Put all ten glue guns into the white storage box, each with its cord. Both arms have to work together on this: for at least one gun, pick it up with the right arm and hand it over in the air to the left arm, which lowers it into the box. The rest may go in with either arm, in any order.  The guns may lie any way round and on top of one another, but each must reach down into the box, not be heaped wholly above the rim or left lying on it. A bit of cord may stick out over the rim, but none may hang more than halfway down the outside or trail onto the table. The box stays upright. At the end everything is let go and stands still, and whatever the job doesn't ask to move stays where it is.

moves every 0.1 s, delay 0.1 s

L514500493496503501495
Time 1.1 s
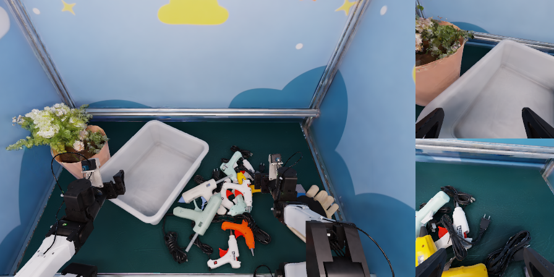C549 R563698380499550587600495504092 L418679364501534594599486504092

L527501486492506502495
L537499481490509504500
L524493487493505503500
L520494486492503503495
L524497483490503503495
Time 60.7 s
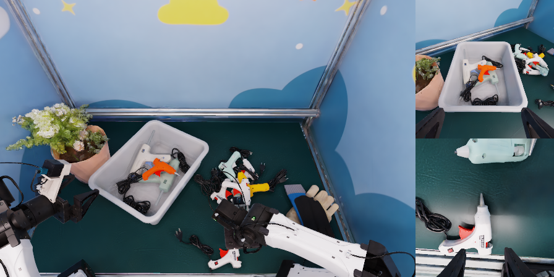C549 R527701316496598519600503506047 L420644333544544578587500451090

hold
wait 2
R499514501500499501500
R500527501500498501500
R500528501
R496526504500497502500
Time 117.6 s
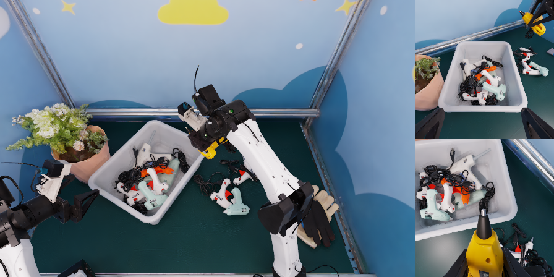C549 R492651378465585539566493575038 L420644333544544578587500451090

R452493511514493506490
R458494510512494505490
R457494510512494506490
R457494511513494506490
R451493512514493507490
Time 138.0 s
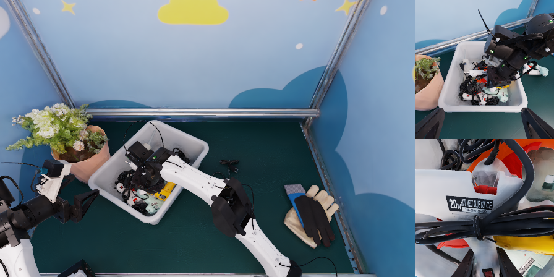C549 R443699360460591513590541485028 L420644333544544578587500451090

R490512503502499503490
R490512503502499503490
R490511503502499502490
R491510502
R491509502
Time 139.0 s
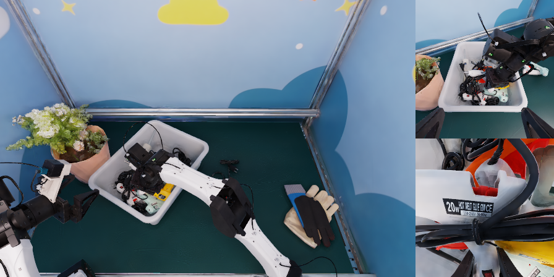C549 R441701362459590516589543485028 L420644333544544578587500451090

R497503499
R498501498
R500501498
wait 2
R500501498499500500516
R500501498499500500516
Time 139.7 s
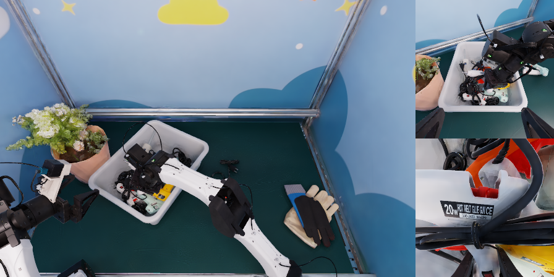C549 R440702362458590516589544486028 L420644333544544578587500451090

R501500499499500500514
R507502500
R508501500499502497500
R508501500499502497500
R517481499499502498500
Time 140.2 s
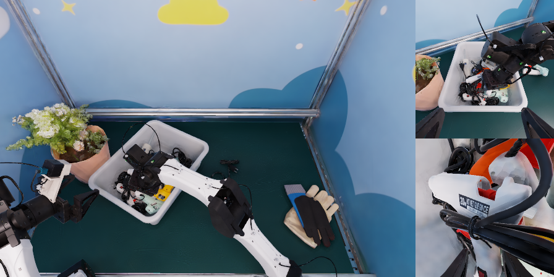C549 R439702361456589515588546488042 L420644333544544578587500451090

R527461497
R535444495497508496500
R539427495496515495500
R528430502499514499500
R533440501500516499500
R544464497496518495500
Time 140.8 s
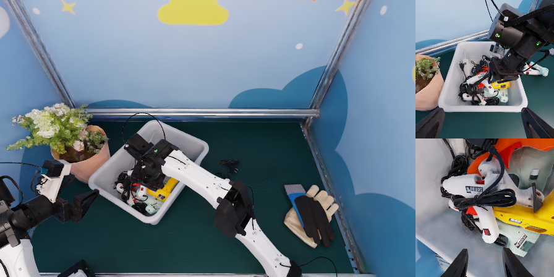C549 R447687359462592513589540477042 L420644333544544578587500451090

R546468496496518494500
R548461498498519497500
R550459498500520498500
R548462498500519498500
R547466499501519499508
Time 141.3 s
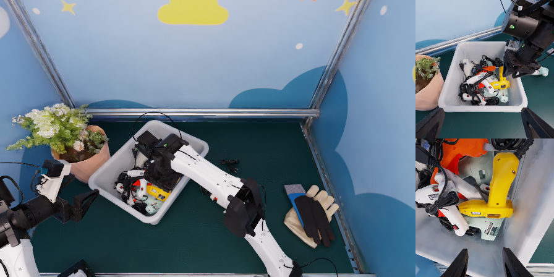C549 R462685355475596509587526458042 L420644333544544578587500451090

R547472500500520499508
R546476499500519498500
R545475500501519499500
R547476499501519498500
R546478497501518498500
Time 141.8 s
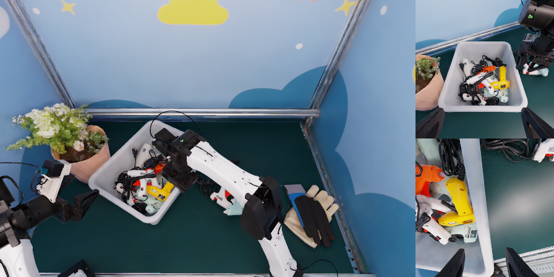C549 R479683353483598507578517440049 L420644333544544578587500451090

R547480498501519498507
R548484497501519497507
R546485497501518497500
R546489497501518497500
R546492496501519496500
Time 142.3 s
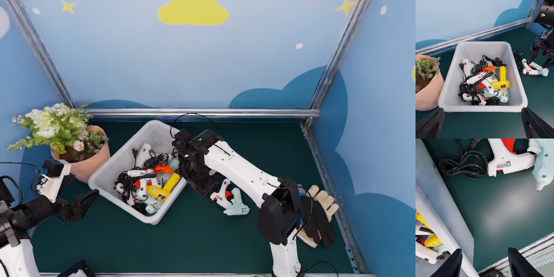C549 R497684351492600503563507423055 L420644333544544578587500451090

R544494496501518496500
R542497498501518497500
R541499498501517497500
R538500499502517497500
R526494501504512498500
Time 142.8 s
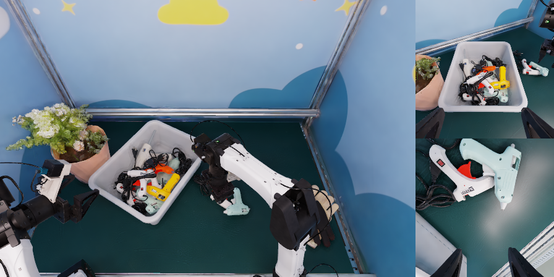C549 R513690348500600495546496411055 L420644333544544578587500451090

R520494502505511499500
R518494503505510499500
R519495502505509499500
R518494503505509499500
R515492504505508499500
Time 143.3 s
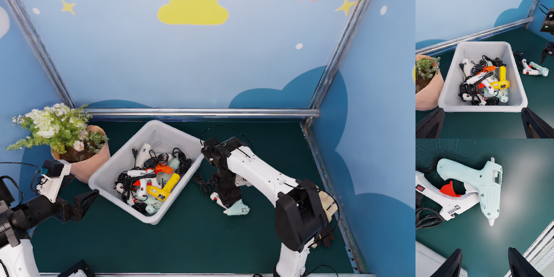C549 R519694346503600492537492407056 L420644333544544578587500451090

R514491504505507499500
R513491504506506499500
R513491502505506499500
R513491502505506499500
R512489504506505500500
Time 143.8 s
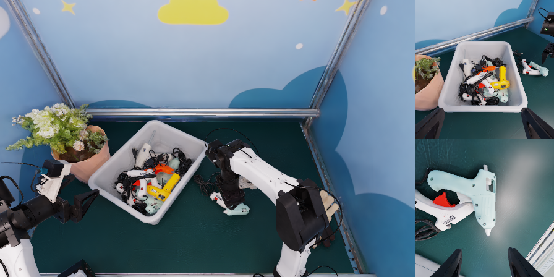C549 R522696346504599491532490406056 L420644333544544578587500451090

R510488504506504500500
R507486504506503500500
R506485504506503500500
R506485504506503500500
R506485504506503500500
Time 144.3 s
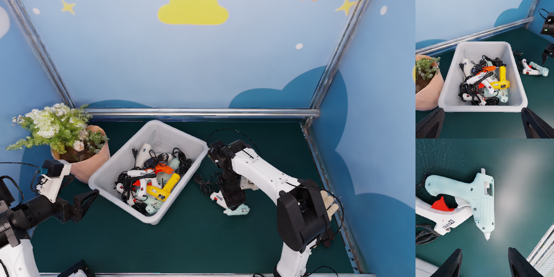C549 R523696346504600491530490405056 L420644333544544578587500451090

R505487503505502500500
R504491502503501500500
R502496501
hold
hold
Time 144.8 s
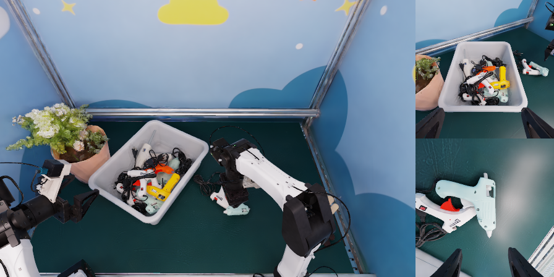C549 R525693347504600496528495404056 L420644333544544578587500451090

hold
hold
hold
hold
hold
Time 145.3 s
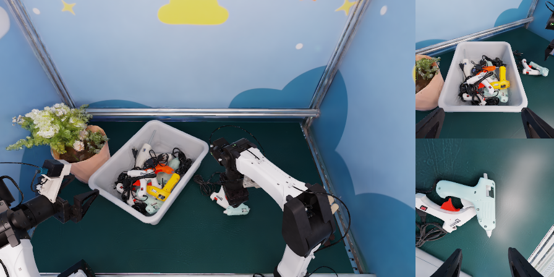C549 R525693347504600496528495404056 L420644333544544578587500451090

R502516497
R503529494498500500500
R504532494
R501531497499499501500
R498528501
R498528501500499503500
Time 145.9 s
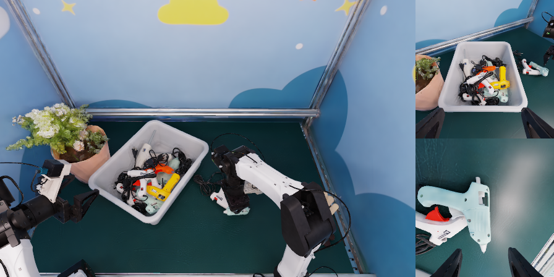C549 R527701345505600493528492404056 L420644333544544578587500451090

R498526501
R497523501
R497522499498498502500
R497521498497498502500
R497520498497498502500
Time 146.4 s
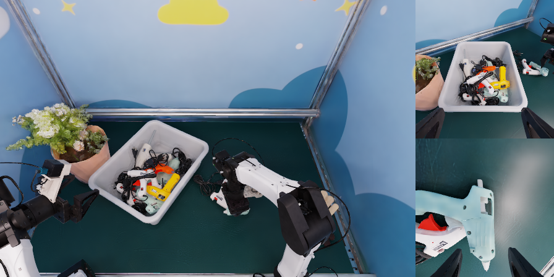C549 R527707345504600494528493404056 L420644333544544578587500451090

R497519498497499502500
R497518498497499502500
R496515498497499501500
R496513498497499501500
R497511497497499501500
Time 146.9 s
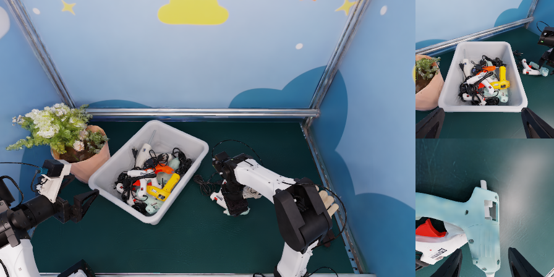C549 R527711346504600494528493404056 L420644333544544578587500451090

R497510497497499502500
R497509497498499502500
R497509497498499502500
R497509496498499501500
R497508496497499501500
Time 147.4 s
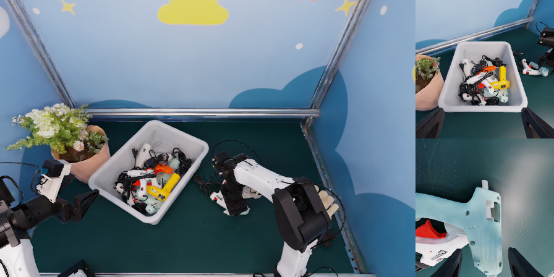C549 R527711347504600494528493404056 L420644333544544578587500451090

R498508495497499501500
R499506496
R499503497499499501460
R499500500500499500460
R500500500500500500463
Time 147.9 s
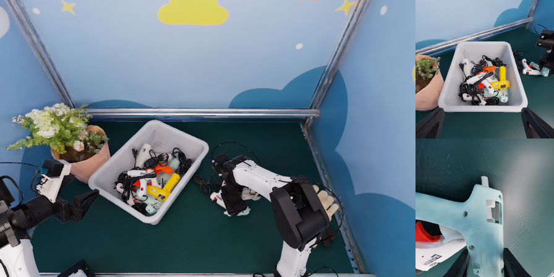C549 R526713346502600492529491405038 L420644333544544578587500451090

R501500499500500499463
R501500500500500499463
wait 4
R501476500
R501452500
R500436501504496499490
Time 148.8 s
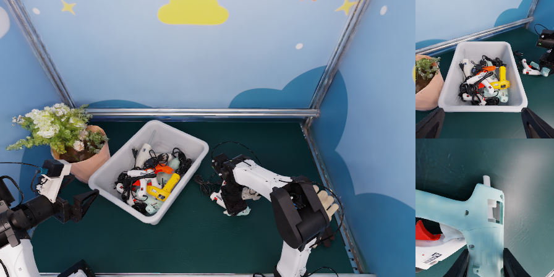C549 R526711346503600491529490405038 L420644333544544578587500451090

R499429501508491498490
R501432498513486497490
R501437497517483496490
R502442498520482496490
R503444502522482497490
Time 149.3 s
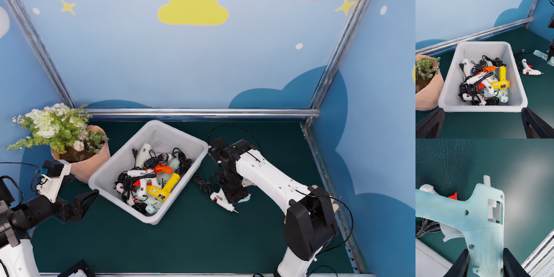C549 R524688346504600505542502409038 L420644333544544578587500451090

R501443506524482497490
R500441509526483497490
R497439510527483496490
R495437512527483495490
R489435516527482494490
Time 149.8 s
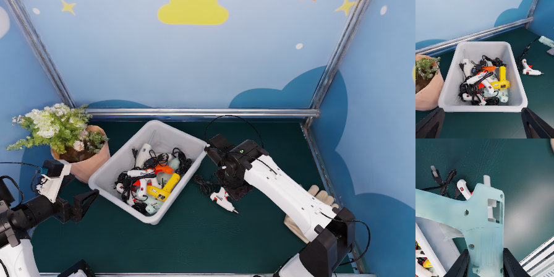C549 R522670347504595529562521424038 L420644333544544578587500451090

R485435519527482493490
R476440523526482492490
R468447527524482490490
R463461529521483489490
R463469529519485489490
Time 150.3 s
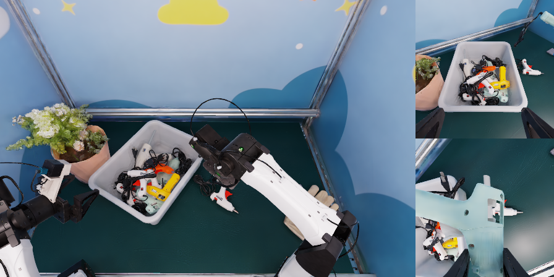C549 R510652353502585552580530448038 L420644333544544578587500451090

R468474525517487490490
R467474526517488491490
R464475526517487491490
R465477525516488492490
R463480525515487492490
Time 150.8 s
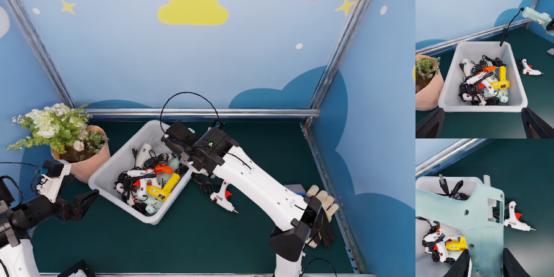C549 R496650361504579561592520467038 L420644333544544578587500451090

R461482525516486492490
R463481523515487494490
R461486522515487494490
R458488522516486494490
R462489520515488495490
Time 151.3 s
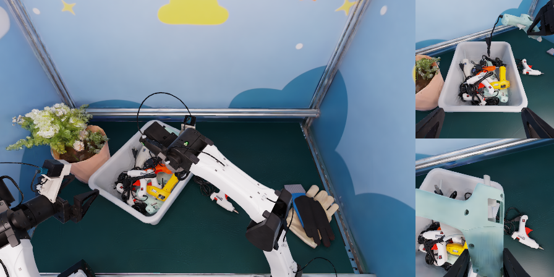C549 R483653367503574567599508486038 L420644333544544578587500451090

R461494517515487494490
R461498516515486494490
R466496513514487496490
R466504513513486494490
R465510513511486492490
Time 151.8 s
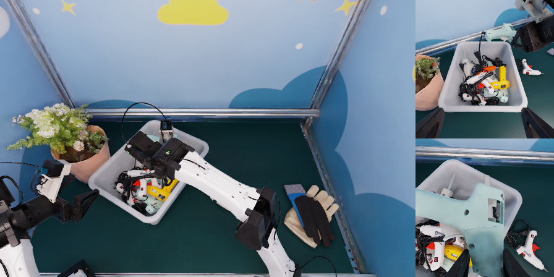C549 R471660370500570572600494506038 L420644333544544578587500451090

R470506512511489495490
R476510519507491495490
R484514524503492493490
R488516526501494492490
R496519531500495493490
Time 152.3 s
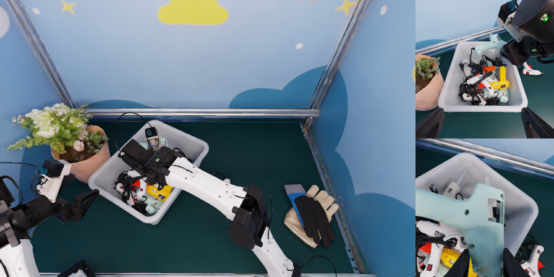C549 R463670374500568573596481518038 L420644333544544578587500451090

R503517535499497496490
R507513538499498498490
R502505531
R498506531502498503490
R496506532503498504490
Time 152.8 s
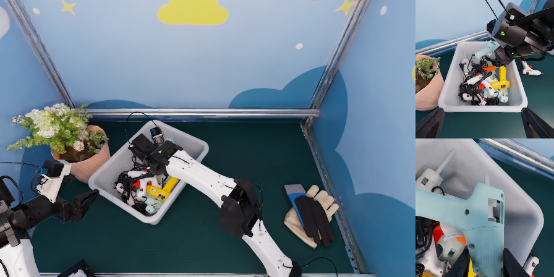C549 R470682386508573568593471520038 L420644333544544578587500451090

R497509538503498505490
R495505532504498506490
R497506535504499506490
R497506536504499506490
R496511537504499505490
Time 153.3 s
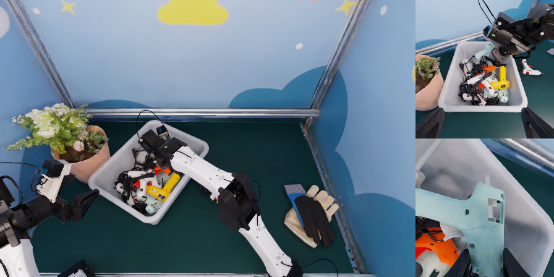C549 R473690395509575566593469522038 L420644333544544578587500451090

R495508532504499505490
R494508524505499505490
R491504517505498506490
R489503514506498506490
R489504512505499506490
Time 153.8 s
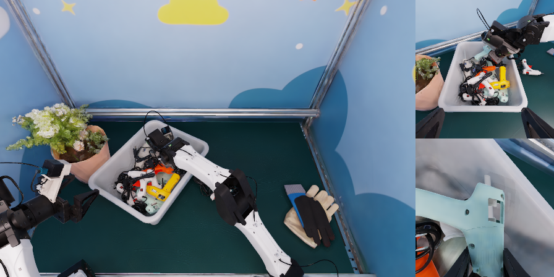C549 R474699401510576564592468523038 L420644333544544578587500451090

R490502512505499506490
R491502512505499505490
R492505511504499505490
R494507510503500504490
R495508509503500503490
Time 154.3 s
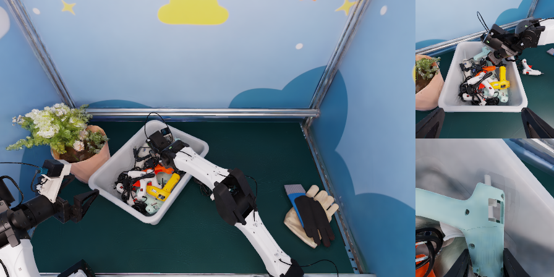C549 R473701402508575566592469523038 L420644333544544578587500451090

R495510507502500503490
R496509506502499502490
R496507505
R496506504
R496504503
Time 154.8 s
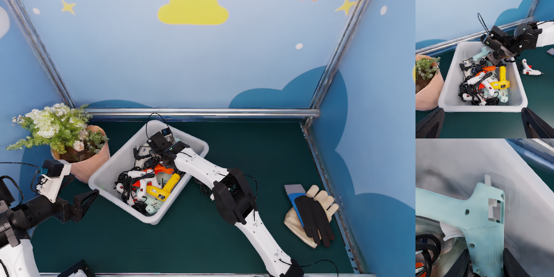C549 R473703404508574567593471522038 L420644333544544578587500451090

R496504503
R496504503
R496504502
R497502501
R497502501
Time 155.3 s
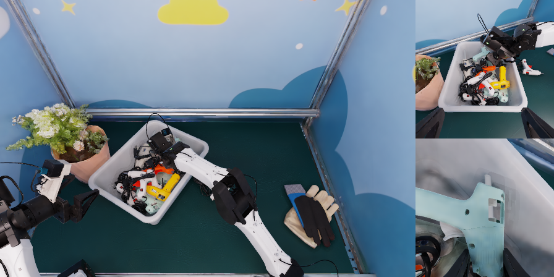C549 R473703404507574567593471522038 L420644333544544578587500451090

R498501501
R498501501
hold
hold
R499501500500501501516
R499501500500501501516
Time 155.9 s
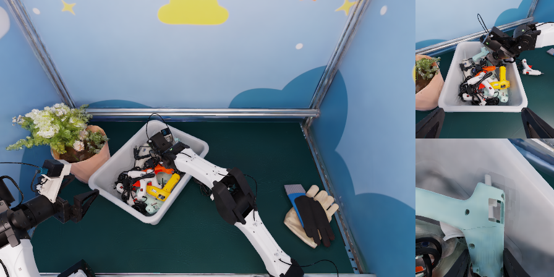C549 R472704405507573568593470523038 L420644333544544578587500451090

R500501500500501501514
R500496501
R500491501
R500491501
R495469499502500503500
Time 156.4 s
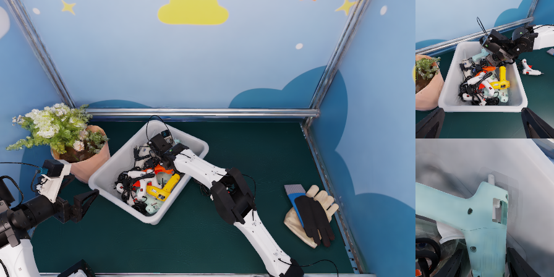C549 R472706404507574567593470523052 L420644333544544578587500451090

R490447497504500503500
R499430490500496503500
R511429481496491500500
R526454467489488495500
R533462463488487494500
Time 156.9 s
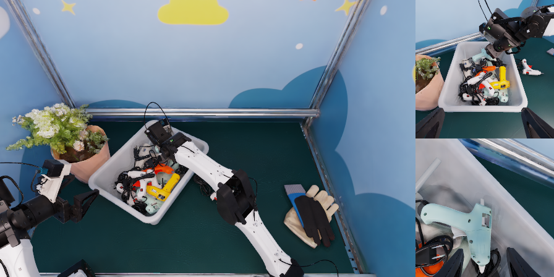C549 R472688402501575566592474528052 L420644333544544578587500451090

R536466462489487495500
R526474475493491497500
R525482476494491498500
R526488473494490498500
R533491467492489497500
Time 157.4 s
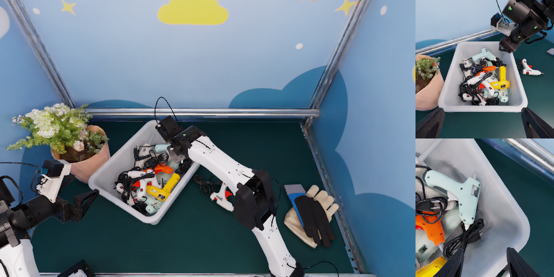C549 R484683390500584555587473542052 L420644333544544578587500451090

R523482478496491500500
R522479480498491502506
R524484475497490502506
R531490468494488500500
R522487478497490501500
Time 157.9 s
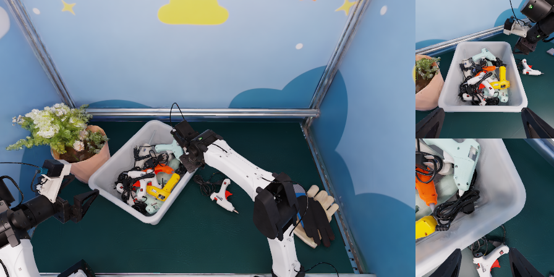C549 R494682380497588548582475551057 L420644333544544578587500451090

R521488479498490502500
R523495474496489501500
R530500468494488500500
R521495477497491501500
R520498478497490501500
